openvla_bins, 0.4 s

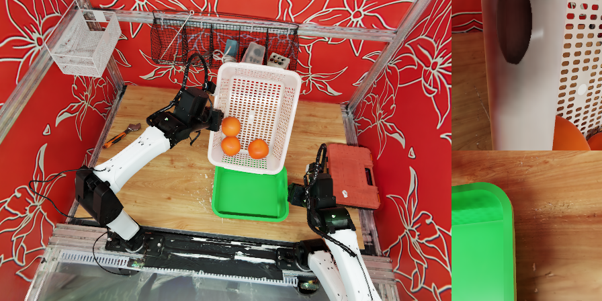R 256 138 892, -8 -17 98, 97 22 12, 60. L -22 -121 869, 52 -25 82, 85 26 -46, 9. Camera 971, 2 -51 -86

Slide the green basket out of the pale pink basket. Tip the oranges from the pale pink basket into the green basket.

149 120 121 129 127 129 165 138 132 134 139 126 128 0
